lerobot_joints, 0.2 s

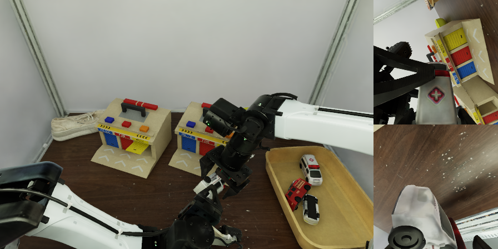R joints 53 102 90 -62 -13 99, 207 -64 162, -1 33 -94, -70 -68 -23, 68. L joints -87 112 57 37 -64 100, 177 -41 162, 92 -36 -14, 4 45 -89, 44. Camera -177 16 669, 78 -1 -63, -1 -100 0
{"right_j1.pos": 53.3, "right_j2.pos": 101.8, "right_j3.pos": 89.7, "right_j4.pos": -62.1, "right_j5.pos": -12.5, "right_j6.pos": 99.0, "right_grip.pos": 77, "left_j1.pos": -86.7, "left_j2.pos": 111.8, "left_j3.pos": 57.2, "left_j4.pos": 37.2, "left_j5.pos": -63.9, "left_j6.pos": 100.2, "left_grip.pos": 50}

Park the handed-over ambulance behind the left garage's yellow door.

{"right_j1.pos": 51.9, "right_j2.pos": 100.0, "right_j3.pos": 97.9, "right_j4.pos": -71.7, "right_j5.pos": -12.6, "right_j6.pos": 96.9, "right_grip.pos": 78, "left_j1.pos": -86.6, "left_j2.pos": 111.5, "left_j3.pos": 56.8, "left_j4.pos": 37.0, "left_j5.pos": -63.9, "left_j6.pos": 99.1, "left_grip.pos": 0}
